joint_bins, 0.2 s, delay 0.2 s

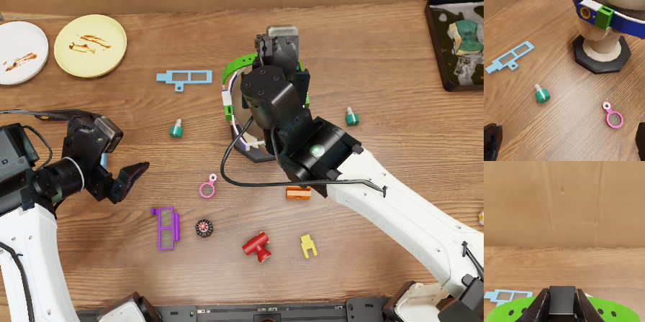R joints 42 92 78 -12 36 19, 422 -5 306, 94 7 -33, 5 -100 -5, 17. L joints 27 71 59 -53 50 59, 294 250 224, 58 -57 -58, -71 -71 0, 89. Camera 36 34 888, 33 1 -94, -3 -100 -3

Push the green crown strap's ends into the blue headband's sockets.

129 125 113 142 128 126 0 128 128 128 128 128 128 242
